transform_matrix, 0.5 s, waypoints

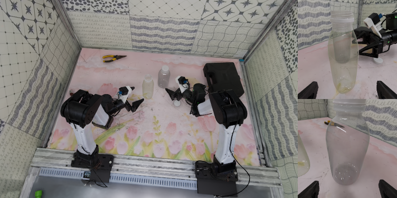R 451 -77 61, 64 74 -21, 76 -65 5, 84. L 345 117 106, 64 -76 -8, -77 -64 0, 84. Camera -98 26 920, 46 3 -89, 8 -100 1
right matrix: 0.099 0.761 0.641 0.451 0.191 -0.647 0.738 -0.077 0.977 0.049 -0.210 0.061; gripper: 0.084
left matrix: 0.057 -0.766 0.640 0.345 -0.061 -0.643 -0.764 0.117 0.997 0.005 -0.083 0.106; gripper: 0.084

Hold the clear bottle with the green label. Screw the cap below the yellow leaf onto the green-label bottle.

right matrix: 0.122 0.823 0.554 0.426 0.595 -0.508 0.623 -0.083 0.795 0.253 -0.552 0.067; gripper: 0.085
left matrix: 0.065 -0.763 0.643 0.344 -0.062 -0.646 -0.761 0.118 0.996 0.009 -0.089 0.106; gripper: 0.085
